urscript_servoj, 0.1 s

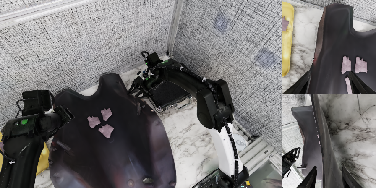R joints 1 136 114 -52 -54 38, 509 -161 120, 16 80 -57, -40 -47 -78, 45. L joints -17 129 125 -57 -5 -29, 527 157 173, 48 -4 -87, 18 -97 15, 66. Camera 152 -2 752, 46 -27 -85, -51 -86 -1
servoj([0.0216, 2.3667, 1.9919, -0.9047, -0.9469, 0.6647]) # right
rq_move(130) # right
servoj([-0.2907, 2.2462, 2.1871, -1.0025, -0.0951, -0.5016]) # left
rq_move(69) # left

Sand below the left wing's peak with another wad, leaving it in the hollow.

servoj([-0.0358, 2.3342, 2.0466, -1.0494, -0.9645, 0.5765]) # right
rq_move(127) # right
servoj([-0.2165, 2.2072, 2.1744, -0.9224, -0.0310, -0.3606]) # left
rq_move(68) # left
